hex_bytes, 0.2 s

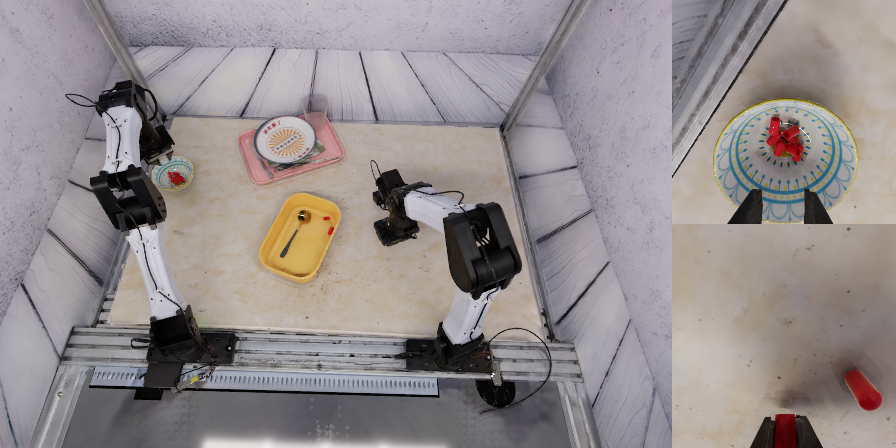R 158 924 466, -2 99 10, 92 -2 38, 10. L -481 842 674, -5 99 16, 82 -6 58, 22. Camera 951, 1 87 48, 100 -1 0

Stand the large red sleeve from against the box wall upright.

84380677280C5B5800F31800800800800800800BCC
